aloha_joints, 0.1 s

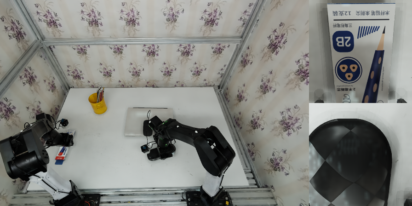R joints 37 103 64 -49 -5 -68, 239 -95 25, -1 9 -100, 96 28 2, 88. L joints 29 102 61 -42 5 32, 293 448 19, 15 -2 -99, -6 -100 1, 71. Camera -130 -41 876, 64 -2 -77, -3 -100 1
[0.500, 1.783, 1.066, -0.735, 0.090, 0.562, 0.80, 0.653, 1.806, 1.119, -0.853, -0.081, -1.182, 0.98]

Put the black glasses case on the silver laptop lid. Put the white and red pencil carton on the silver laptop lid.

[0.495, 1.785, 1.061, -0.734, 0.079, 0.551, 0.79, 0.661, 1.807, 1.098, -0.850, -0.081, -1.176, 0.99]
